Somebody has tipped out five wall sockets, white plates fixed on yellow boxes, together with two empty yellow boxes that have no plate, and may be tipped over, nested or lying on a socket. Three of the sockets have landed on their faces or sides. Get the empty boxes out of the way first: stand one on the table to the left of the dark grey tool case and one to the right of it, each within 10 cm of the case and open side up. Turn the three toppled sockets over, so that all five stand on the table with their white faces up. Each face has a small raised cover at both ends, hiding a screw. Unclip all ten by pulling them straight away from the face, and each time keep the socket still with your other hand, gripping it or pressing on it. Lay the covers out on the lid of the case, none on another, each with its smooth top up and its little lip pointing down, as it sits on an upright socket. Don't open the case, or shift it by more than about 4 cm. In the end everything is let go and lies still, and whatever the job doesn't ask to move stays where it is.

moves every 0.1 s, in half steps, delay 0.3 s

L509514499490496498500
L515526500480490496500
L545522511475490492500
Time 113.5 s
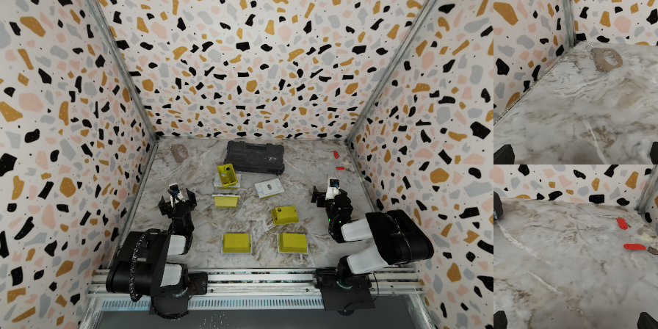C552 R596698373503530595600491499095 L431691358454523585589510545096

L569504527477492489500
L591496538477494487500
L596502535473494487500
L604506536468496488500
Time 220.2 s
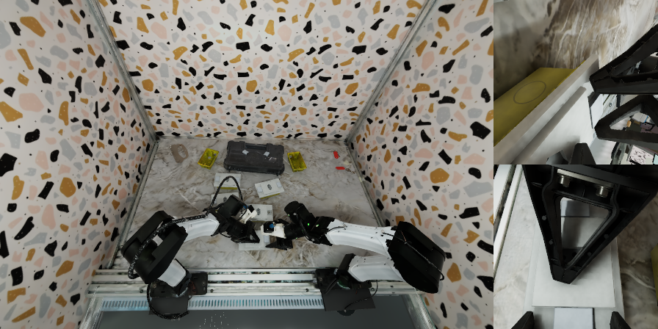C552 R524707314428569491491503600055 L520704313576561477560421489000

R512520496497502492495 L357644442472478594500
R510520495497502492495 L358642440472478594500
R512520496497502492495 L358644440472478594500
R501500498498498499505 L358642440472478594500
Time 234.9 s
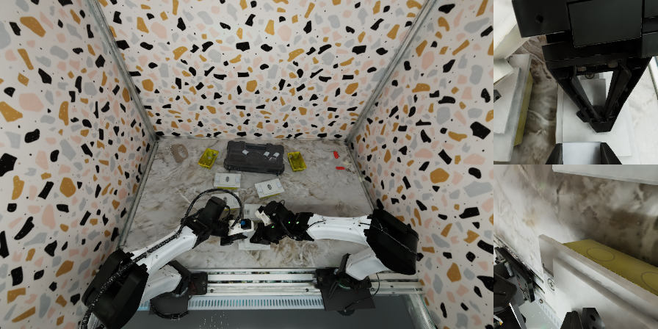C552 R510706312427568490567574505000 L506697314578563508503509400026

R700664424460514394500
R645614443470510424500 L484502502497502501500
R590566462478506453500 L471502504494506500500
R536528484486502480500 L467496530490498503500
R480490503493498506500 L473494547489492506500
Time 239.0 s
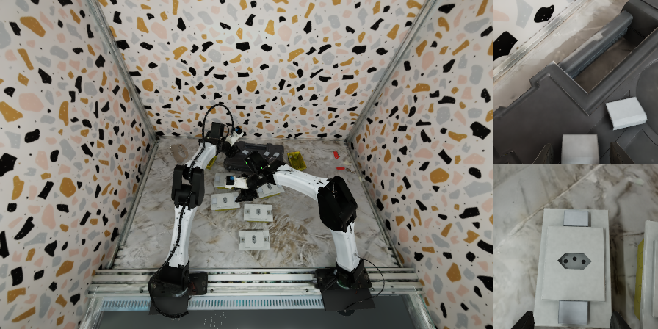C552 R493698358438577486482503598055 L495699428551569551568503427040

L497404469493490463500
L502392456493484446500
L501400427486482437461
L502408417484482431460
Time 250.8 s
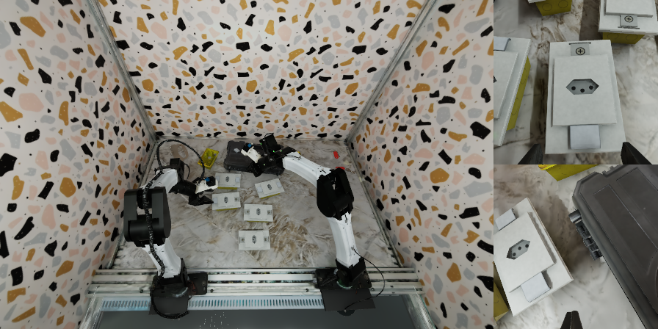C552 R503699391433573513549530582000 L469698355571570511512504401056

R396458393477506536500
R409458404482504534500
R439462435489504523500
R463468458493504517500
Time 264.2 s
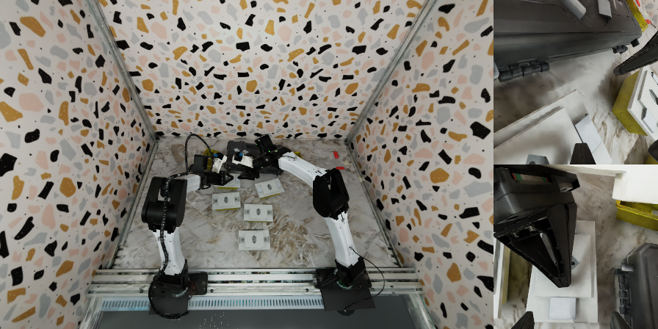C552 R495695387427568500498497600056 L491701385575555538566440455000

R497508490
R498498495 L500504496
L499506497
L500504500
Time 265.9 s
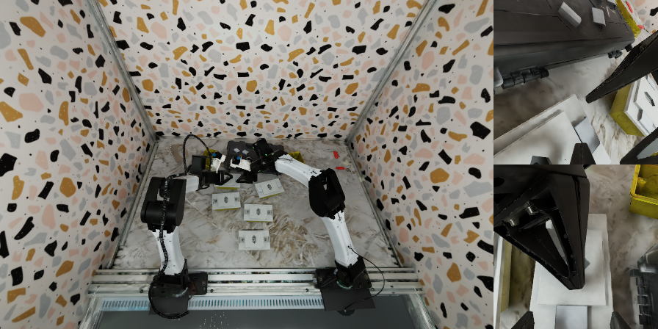C552 R494702385428569497497502600056 L490701385577551539564440453000

R507538498496504494500 L488568471481498510500
R507530498498504495500 L475604443462494520500
R506528500498502495500 L465632420446490528500
R507528498498502495500 L455666394429486534500
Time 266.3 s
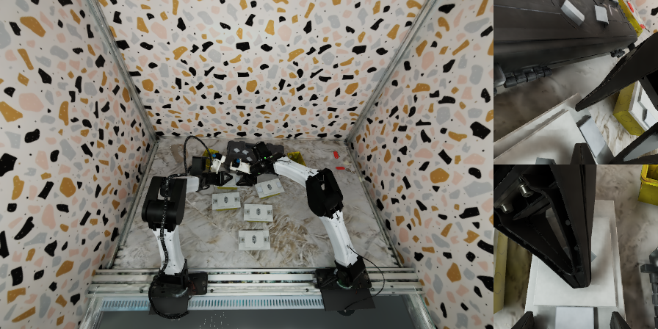C552 R494706385428570495498504600056 L490702386577551540564440452000

R507528498498502495500 L445698371410482542500
R507528498498502495500 L434730345393476548500
R507528498498502495464 L433726347395476549500
R507526498498502495464 L435724348396478547500
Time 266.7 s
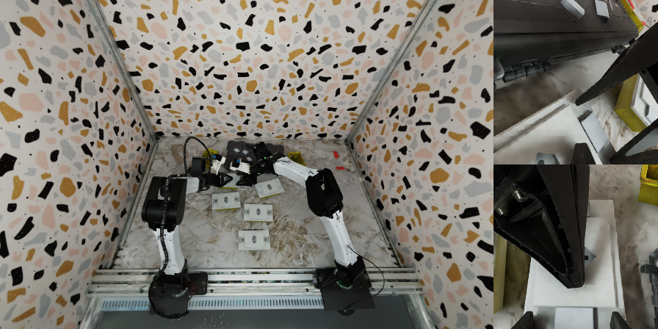C552 R494706385428570495498504600056 L490703385577551539564441451000

R509526495496502494480 L435724348396478547500
R509526495497502492495 L435722348396478547500
R509524495497502492495 L435724348396478547500
R509524495497502492495 L435724348396478547500
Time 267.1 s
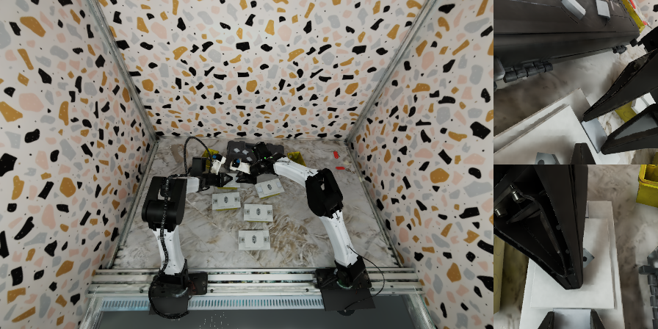C552 R493706385428569496498503600026 L490703385576551540565441451000

R506508496499502497505 L435722348396478547500
R503490497502500501500 L435722348396478547500
R495458502505498509500 L435722348397478548500
R485426505511494517500 L435724348397478548500
R481406510514494520500 L435724348397478548500
R478386513518494524500 L435724348397478548500
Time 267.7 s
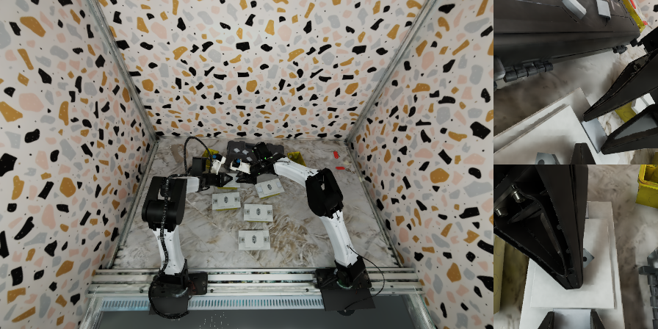C552 R493706385427568496498503600026 L490703385576551539565441452000

R477384519521494523500 L435724348397478548500
R478382524524496522500 L435724348397478548500
R478382524524496522500 L435724348397478548500
R478382524524496522500 L435722348397478548500
R478382524524496522500 L435724348397478548500
R478382524523496524500 L435724348397478548500
R476384523523496524500 L435722348397478548500
R477390521523496524500 L435724348397478548500
R482412514519496518500 L435722348397478548500
R500482500 L435722348397478548500
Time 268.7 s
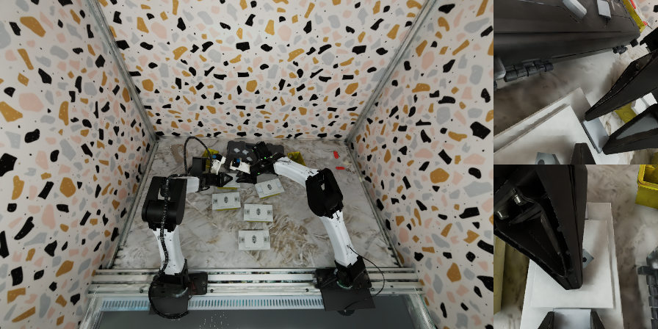C552 R493704386427568496497503600026 L489703385576552539565441452000

R509556493487502490500 L435722348397480548500
R514588491481504484500 L435724348397480548500
R513588490481504484500 L435722348397480548500
R512576492484502485500 L435722348399480549500
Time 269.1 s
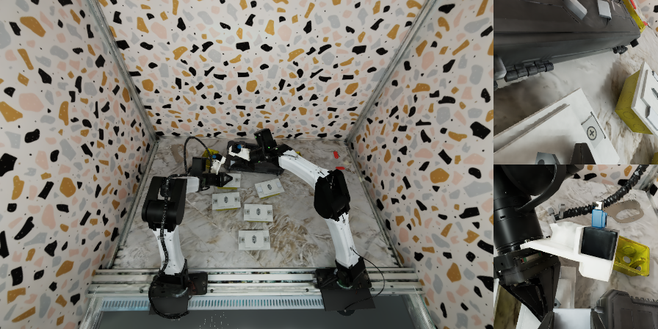C552 R488680390416555505495484599026 L489703385576552539565441452000

R510552495489504489500 L435722348399480549500
R507522498496502494500 L435724348399480549500
L435724348399480549500
R500492504 L435722348399480549500
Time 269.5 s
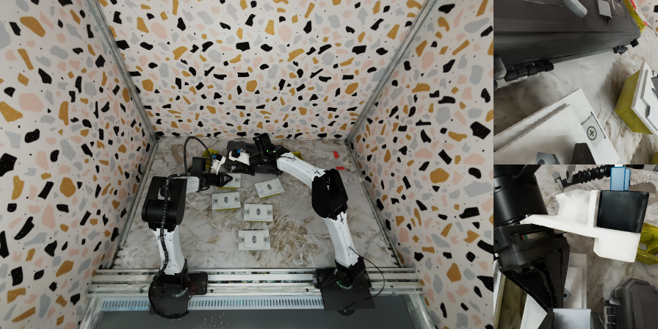C552 R489690388419559501495492600026 L489703385576552539565441452000

R499490504 L435724348399480549500
R499490504 L435724348399480549500
R497490503 L435722348399480549500
R497490503 L435724348399480549500
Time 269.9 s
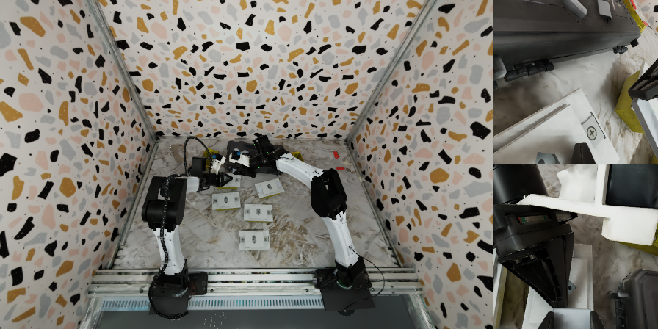C552 R490692388421561500495494600026 L489703385576552539565441452000

R497490503 L435722348399480549500
R499490504 L435722348399480549500
R499492502 L435722348399480549500
R499496502 L435724348399480549500
L435722348399480549500
L435722348399480549500
L435722348399480549500
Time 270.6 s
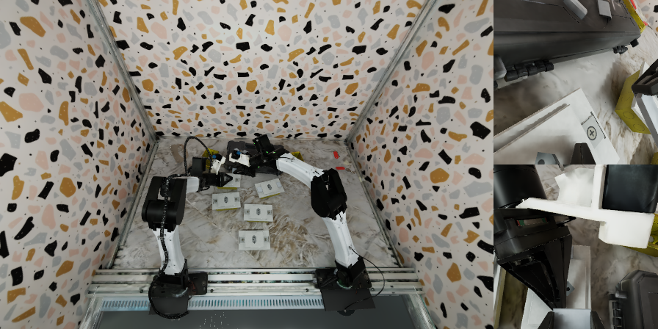C552 R490692388420561501496493600026 L489703385576552539565441452000

L435722348399480549500
L435722348399480549500
R519494505497504497500 L452662387426486535500
R541490512492508493500 L469602426453492522500
R580484536489518489500 L487546467477498508500
R618476561490526487500 L503490510503502497500
R647484581491534486500 L499478502499506497500
R658492585491534486500 L496466494497508501500
R648496577492532488500 L489456485504520506500
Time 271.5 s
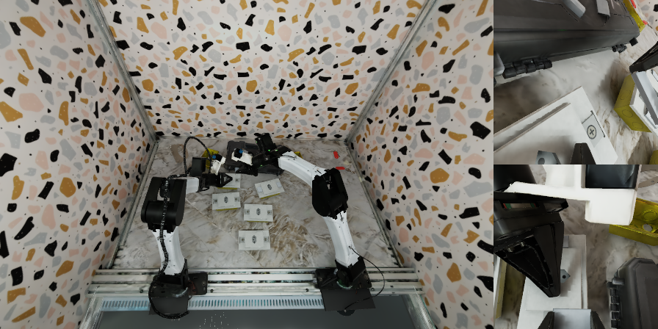C552 R495692391422563501500498600026 L489703384576552539565441452000

R635500572493528491500 L486450475515534512500
R604514558495522491500 L478458474524550516500
R581530551496518494500 L475474471529560520500
R546560531496510494500 L471488469532566521540
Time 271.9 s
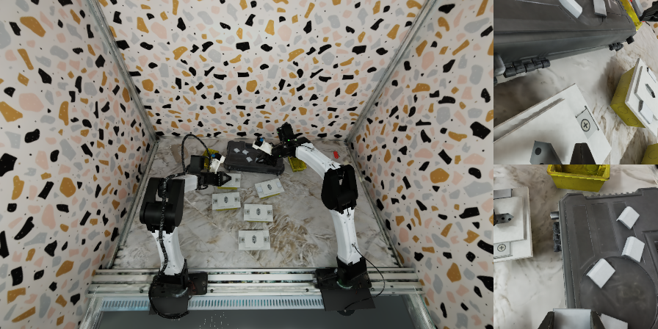C552 R520691406428568513519501598026 L488700384577553536564441450000

R524582520499506497500 L473510466530568522540
R507580505497502497500 L468530462524572527540
R503576497496500499500 L462536459524574531517
R499548497 L459532462528578532510
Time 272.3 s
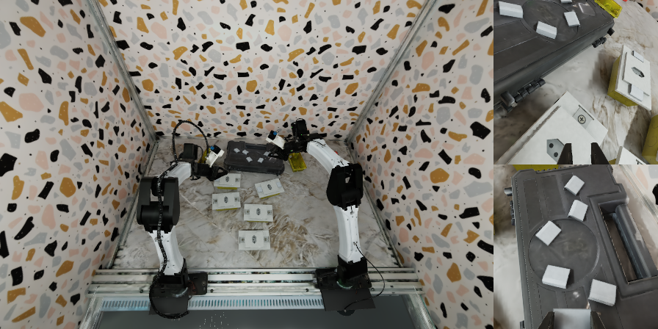C552 R534692415431569521529501596026 L483691385579555529554461425027

R498524495497498501500 L455534461530580533500
R495516496497498501515 L459538467527574530500
R497514497497498501515 L462542472520566525500
R498514495497498501510 L475536475509546514500
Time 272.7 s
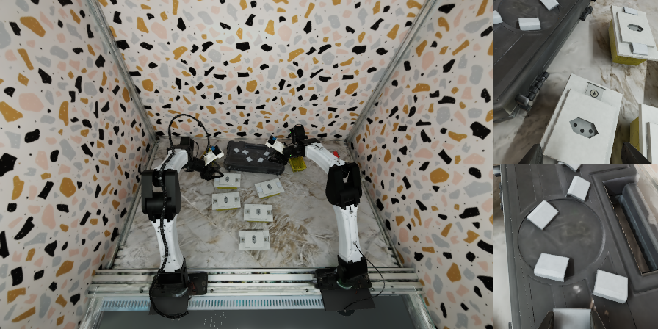C552 R534700415431570520530502595026 L476692386577562515530486406056

R497514497 L488528480502530505500
R503494488494498500500 L495522474495518502500
R510472480490498498500 L499518476491510501500
R503448475488500504500 L500518478487506501500
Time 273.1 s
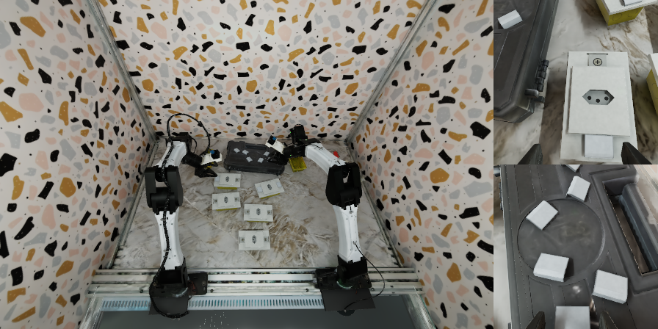C552 R534700415431570520530502595040 L471695388572569508504507400056

R491430473488500508500 L500518478485504500500
R456436464479502515500 L500518478485504500500
R427436456472506521500 L500518478485504500500
R377446446464508531460 L499516480485502500500
